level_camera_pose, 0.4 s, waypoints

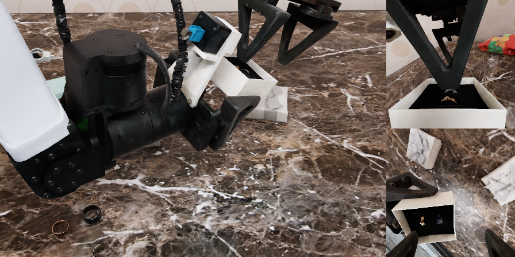R 92 249 443, -39 91 -16, 71 41 58, 85. L 48 286 420, 76 12 64, 61 22 -76, 69. Camera 397, 0 65 76, 100 1 0
R523562361461591484571541558085 L512572355576512564561522424069

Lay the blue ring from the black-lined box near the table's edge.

R522558360455588485565544562084 L512572355576512564561522424065
